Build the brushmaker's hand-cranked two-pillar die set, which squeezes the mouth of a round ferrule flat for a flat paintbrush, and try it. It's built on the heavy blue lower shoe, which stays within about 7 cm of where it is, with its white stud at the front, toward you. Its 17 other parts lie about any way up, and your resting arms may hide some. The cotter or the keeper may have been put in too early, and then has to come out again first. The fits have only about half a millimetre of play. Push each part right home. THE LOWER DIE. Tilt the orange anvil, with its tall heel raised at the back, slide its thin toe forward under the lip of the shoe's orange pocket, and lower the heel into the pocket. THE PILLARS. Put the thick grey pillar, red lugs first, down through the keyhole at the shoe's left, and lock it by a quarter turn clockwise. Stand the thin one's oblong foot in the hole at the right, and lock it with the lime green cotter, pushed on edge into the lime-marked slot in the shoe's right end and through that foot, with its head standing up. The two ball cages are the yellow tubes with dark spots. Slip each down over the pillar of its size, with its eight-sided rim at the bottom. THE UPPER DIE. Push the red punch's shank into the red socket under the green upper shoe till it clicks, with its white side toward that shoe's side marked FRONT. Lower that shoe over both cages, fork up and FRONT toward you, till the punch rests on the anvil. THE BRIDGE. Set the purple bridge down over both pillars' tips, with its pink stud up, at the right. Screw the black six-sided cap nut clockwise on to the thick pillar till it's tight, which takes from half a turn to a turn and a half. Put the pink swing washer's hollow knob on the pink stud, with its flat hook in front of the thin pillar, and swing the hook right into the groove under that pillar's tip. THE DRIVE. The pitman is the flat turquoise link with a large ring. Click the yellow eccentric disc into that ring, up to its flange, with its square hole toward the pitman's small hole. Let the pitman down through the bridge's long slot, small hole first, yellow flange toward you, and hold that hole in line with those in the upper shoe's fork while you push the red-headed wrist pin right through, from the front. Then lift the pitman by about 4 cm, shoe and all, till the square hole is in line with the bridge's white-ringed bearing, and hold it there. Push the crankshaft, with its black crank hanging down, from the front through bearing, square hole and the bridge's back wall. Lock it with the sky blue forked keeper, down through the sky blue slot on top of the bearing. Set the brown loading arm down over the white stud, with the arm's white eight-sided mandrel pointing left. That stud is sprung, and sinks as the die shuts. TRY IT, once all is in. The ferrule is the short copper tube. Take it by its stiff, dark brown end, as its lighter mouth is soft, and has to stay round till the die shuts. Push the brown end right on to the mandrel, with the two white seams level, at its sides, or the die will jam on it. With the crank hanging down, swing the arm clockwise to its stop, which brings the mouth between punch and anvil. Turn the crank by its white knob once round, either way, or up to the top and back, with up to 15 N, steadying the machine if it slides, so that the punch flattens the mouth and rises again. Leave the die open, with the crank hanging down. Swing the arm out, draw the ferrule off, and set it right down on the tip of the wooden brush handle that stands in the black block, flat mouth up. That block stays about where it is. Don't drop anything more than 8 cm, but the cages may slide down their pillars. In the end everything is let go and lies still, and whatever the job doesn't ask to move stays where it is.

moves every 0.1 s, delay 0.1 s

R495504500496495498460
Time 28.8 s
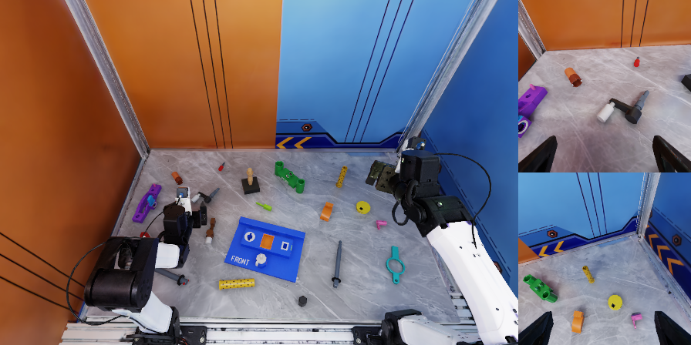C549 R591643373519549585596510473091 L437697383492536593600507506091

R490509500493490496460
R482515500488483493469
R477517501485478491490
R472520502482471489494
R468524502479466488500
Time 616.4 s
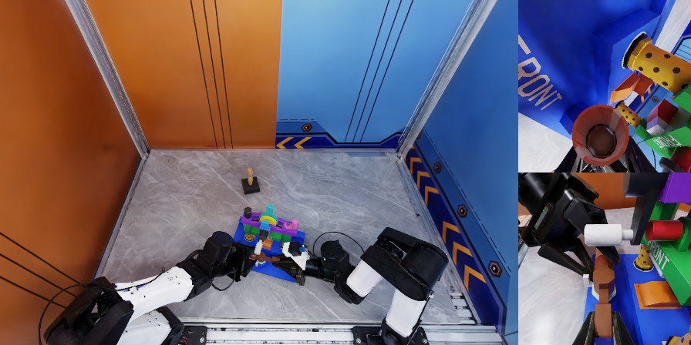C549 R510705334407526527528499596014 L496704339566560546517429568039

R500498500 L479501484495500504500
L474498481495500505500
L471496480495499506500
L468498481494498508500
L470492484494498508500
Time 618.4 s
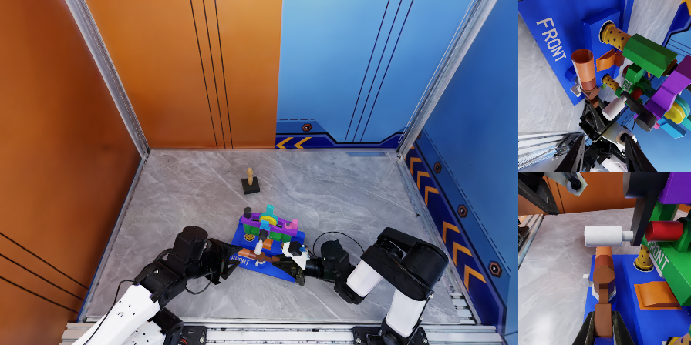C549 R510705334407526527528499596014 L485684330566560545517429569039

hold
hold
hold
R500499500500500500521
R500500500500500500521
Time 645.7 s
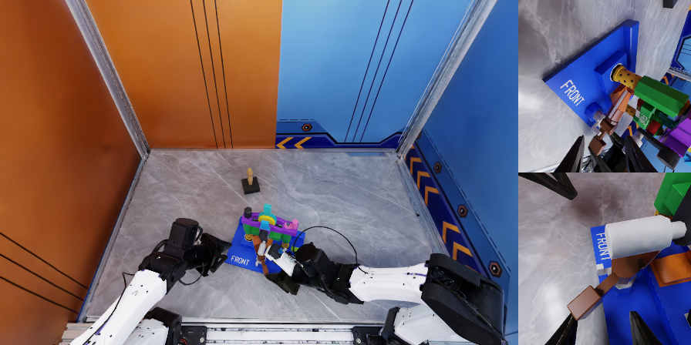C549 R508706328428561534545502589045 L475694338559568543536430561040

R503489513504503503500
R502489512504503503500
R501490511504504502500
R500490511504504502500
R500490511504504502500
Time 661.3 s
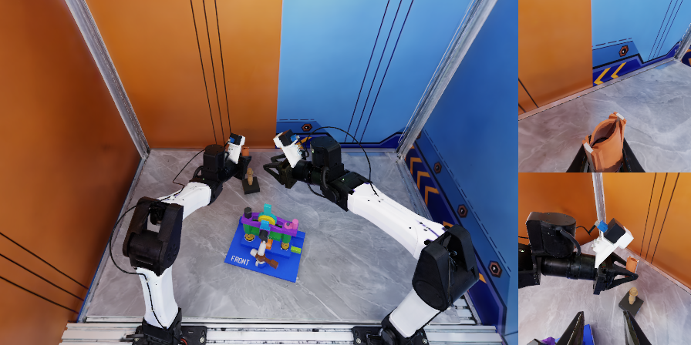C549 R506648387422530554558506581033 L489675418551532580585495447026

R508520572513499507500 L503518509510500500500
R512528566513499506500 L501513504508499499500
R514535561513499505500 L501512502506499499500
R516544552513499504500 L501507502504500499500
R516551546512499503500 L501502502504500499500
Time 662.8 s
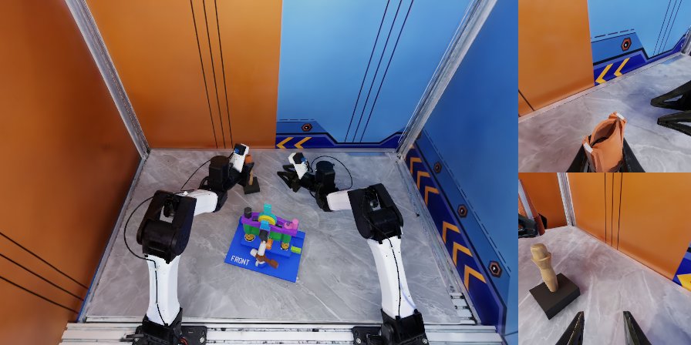C549 R520700424421515560560499580033 L490685421551526582585501447026

R503515500
R503515500
R503516500
R503517500
R503516500497500499500
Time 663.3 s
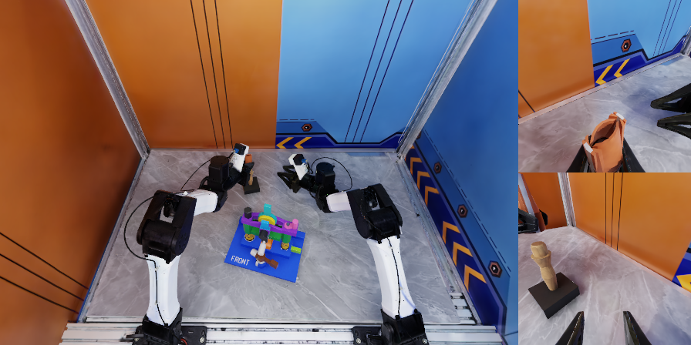C549 R520701424421514560560497580033 L490684421551526582585501447026

R502512500
R501505500
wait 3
L500502499
L500503499499499499500
L501504498
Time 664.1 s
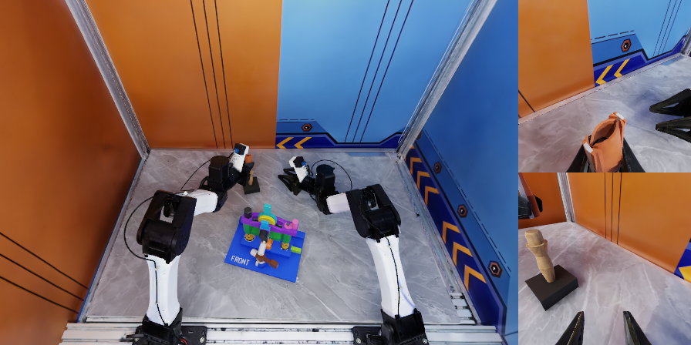C549 R520704424421516559560499580033 L490685421551526582585501447026

L502503499
L502502499
L503501499
L502500500
L502499501
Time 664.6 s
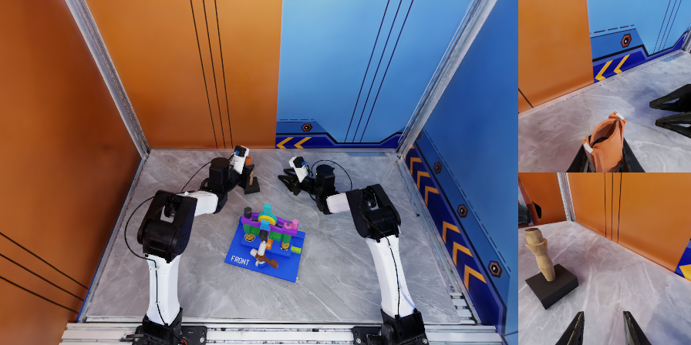C549 R521705424421516559560499580033 L490687420551527582585500447026

L502499501
L502498500
L502498500
L502497500
L502496501
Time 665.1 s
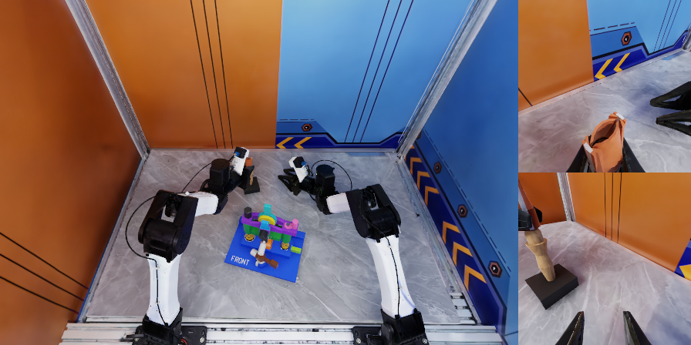C549 R521705424421516559560499580033 L490688420551528582585500447026

L502496501
L502496501
L502496501
L501497500
L500498500
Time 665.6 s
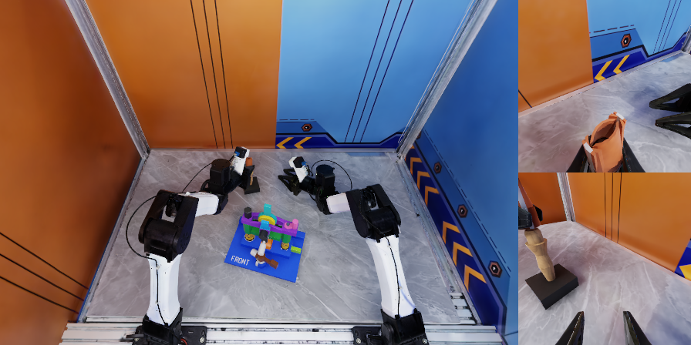C549 R521705424421516559560499580033 L491688420551526582585500447026

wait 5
L499500500
hold
hold
hold
hold
L499501500
L499502500
L499503500
L500503500
L501503500
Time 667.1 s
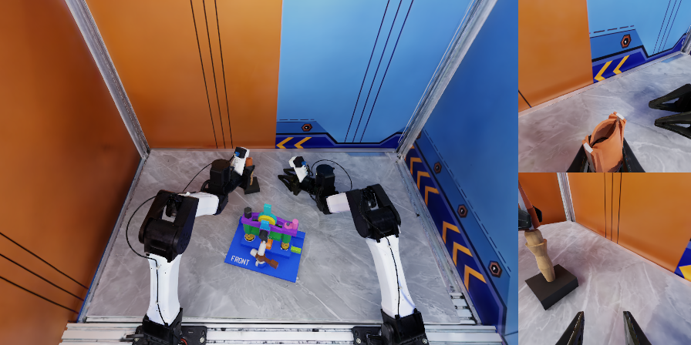C549 R520705424421516559560499580033 L491688420551526582585499447026

L501504500
L500506500
L500507500
L500506500
L500504501
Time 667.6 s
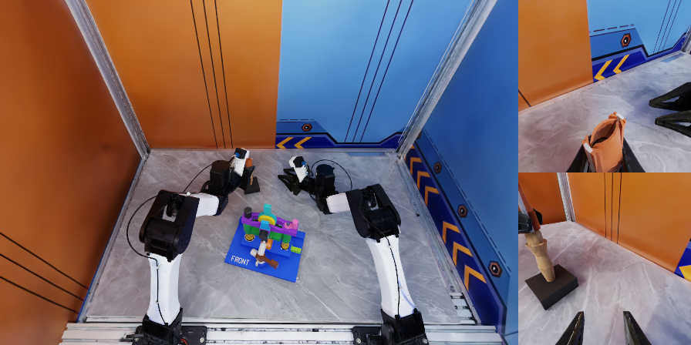C549 R520705424421516559560499580033 L491688420551526582585499447026

L500503501
L500503500
L501502500
L500503500
L500502500
L500502500
L500502500
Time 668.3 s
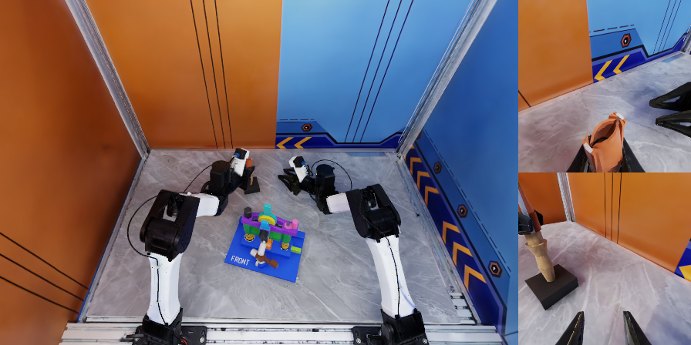C549 R520705424421516559560499580033 L491689420551525582585500447026

L500502500
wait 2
L500503500
L500505501
L500507501
L500509500
L500511499
L500512499497500501500
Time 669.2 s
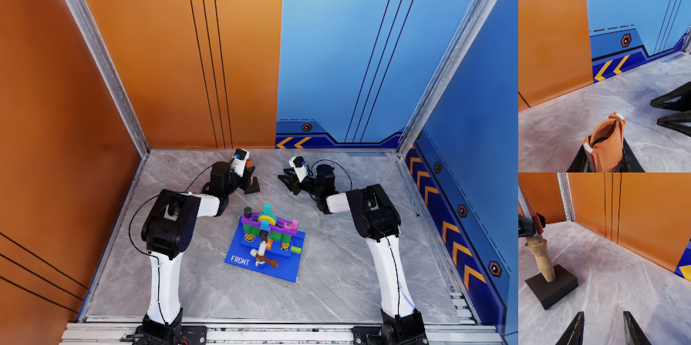C549 R520705424421516559560499580033 L491690420551524582585500447026

L500513498497500501500
L499512497497500501500
L499512497496500501500
L499513497496500501500
L499512497496500501500
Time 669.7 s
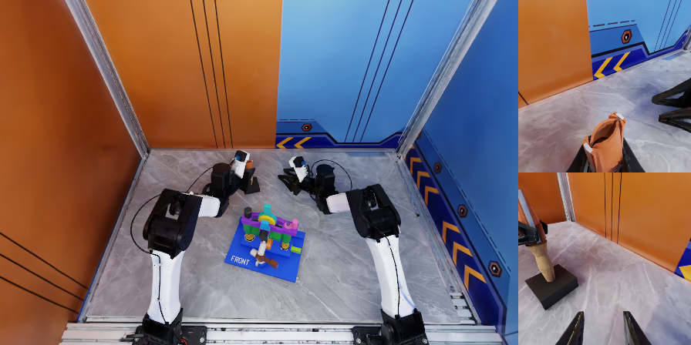C549 R520705424421516559560499580033 L491692420551525582585500447026

L499512497496500501500
L499510497496500501500
L499510497496500501500
L499510497496500501500
L499509497497500501500
L499509497497500501500
L499509497497500501500
L499509497497500501500
L499509497497500501500
L499508497497500501500
L499508497497500501500
L500504499499500500523
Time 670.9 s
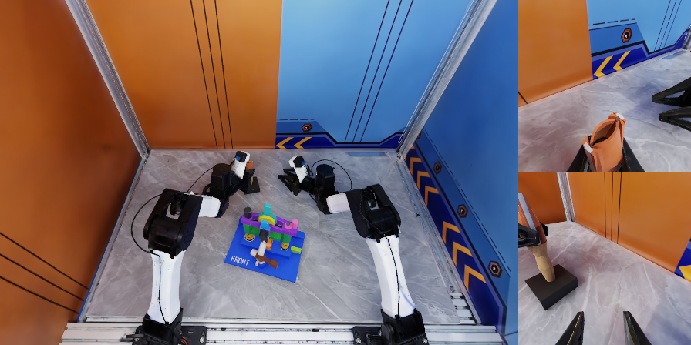C549 R520705424421516559560499580033 L491693420551526582585500447026

L500499500500500500523
L501494502502500499514
L502479507507500498500
L500470504510500497500
L497468499510500497500
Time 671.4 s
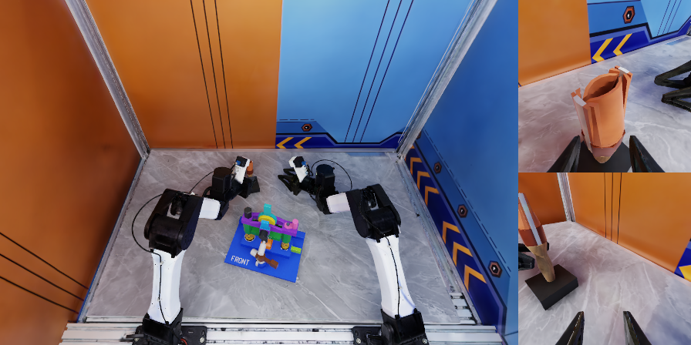C549 R520705424421516559560499580033 L490700417550534580585497448047

L493465492510501497500
L490454489512501497500
L487439489514501496500
L487430490515501496500
L489424492515501496500
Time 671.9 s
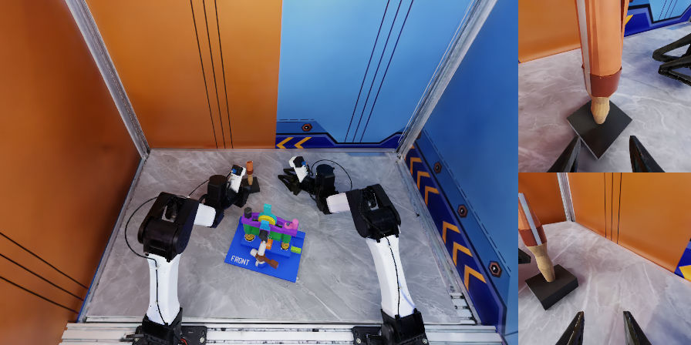C549 R520705424421516559560499580033 L485704409549540578586495449047

L491423492513502497500
L493426494513502497500
L494429495513502498500
L496438497513502498500
L497445498513502498500
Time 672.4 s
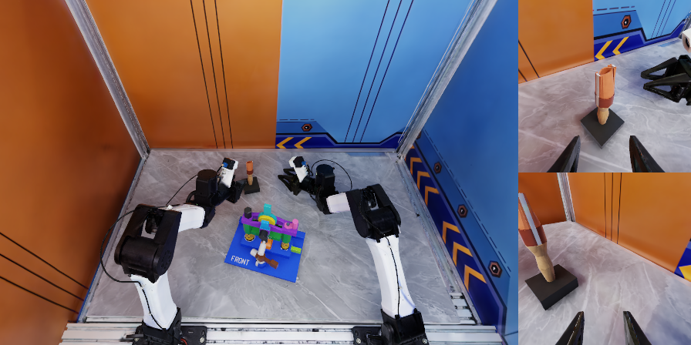C549 R520705424421516559560499580033 L481688404549536579586495449047

L499454501512501498500
L500458503512501498500
L501460505513501498500
L501459506513501498500
L501458506514501498500
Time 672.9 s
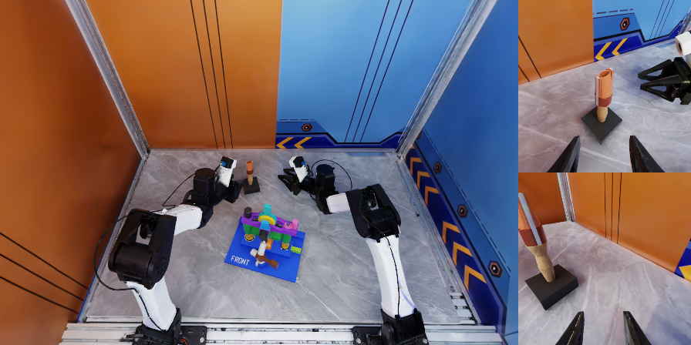C549 R520705424421516559560499580033 L480686402549537579586495449047

L501456507514501498500
L502459507513501498500
L502467507511501498500
L501477507508501498500
L501488505505501499500
